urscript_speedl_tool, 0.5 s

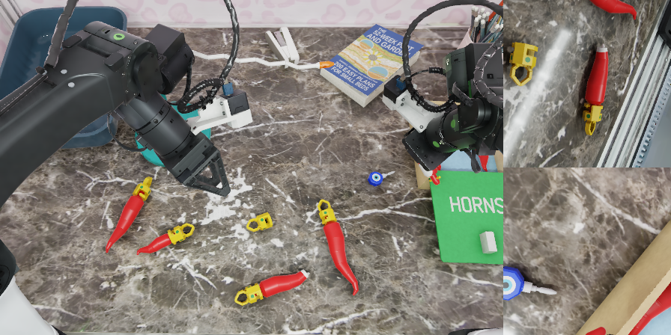R 291 608 360, -5 93 37, 77 -20 60, 15. L -50 536 249, 58 75 -34, 41 -62 -67, 38. Camera 716, 0 89 46, 100 0 0

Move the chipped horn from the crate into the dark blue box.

speedl(in_tool([0.043, -0.120, -0.057, -0.24, 0.28, -0.59]), a=5) # right
rq_move(255) # right
speedl(in_tool([0.001, 0.000, 0.001, 0.00, 0.00, 0.00]), a=5) # left
rq_move(149) # left
